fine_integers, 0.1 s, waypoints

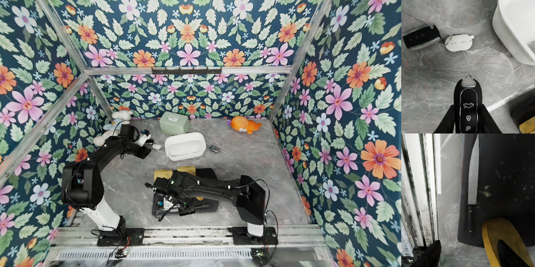R 109 -5 108, 2 -11 -99, 99 17 1, 67. L 401 257 92, 36 -22 -90, -46 -89 4, 30. Camera -112 -63 889, 63 0 -78, -1 -100 -1
10949,-499,10792,19704,23292,-1020,6745,40121,25655,9246,28594,-6809,6262,2960

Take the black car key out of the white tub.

10888,-498,10773,19691,23362,-848,6764,39636,27658,6246,28105,-7447,7162,1832
